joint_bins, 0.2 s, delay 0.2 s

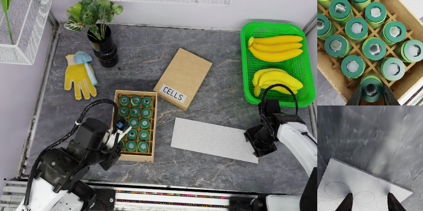R joints 2 90 47 -53 0 67, 218 -297 18, -9 0 -100, -91 -41 8, 49. L joints -28 47 48 -62 7 12, 168 191 164, 35 -33 -87, -67 -74 1, 30. Camera 43 53 901, 34 2 -94, 6 -100 0

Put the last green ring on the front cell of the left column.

128 128 128 128 128 128 139 131 126 130 127 132 130 77
